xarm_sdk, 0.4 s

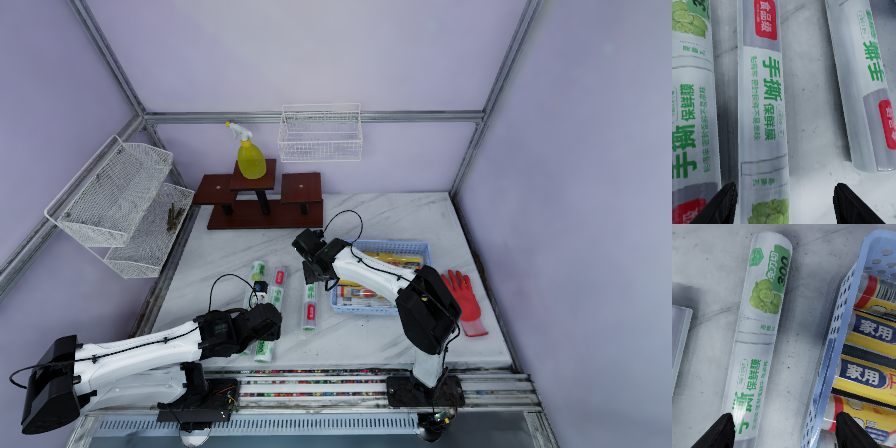R 310 -27 121, 41 9 -91, 19 -98 -2, 62. L 173 125 96, 54 -13 -83, -11 -99 8, 62. Camera -119 -71 884, 63 0 -78, -1 -100 -1
right.set_servo_cartesian([310.2, -27.1, 121.0, -179.0, -24.5, 10.3])
right.set_gripper_position(593)
left.set_servo_cartesian([173.4, 125.1, 96.4, 174.4, -33.4, -3.4])
left.set_gripper_position(595)

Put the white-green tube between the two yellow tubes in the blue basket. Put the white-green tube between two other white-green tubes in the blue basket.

right.set_servo_cartesian([320.2, 1.6, 111.0, -176.5, -28.4, 1.7])
right.set_gripper_position(600)
left.set_servo_cartesian([175.9, 138.3, 100.2, 174.9, -35.8, 0.6])
left.set_gripper_position(599)
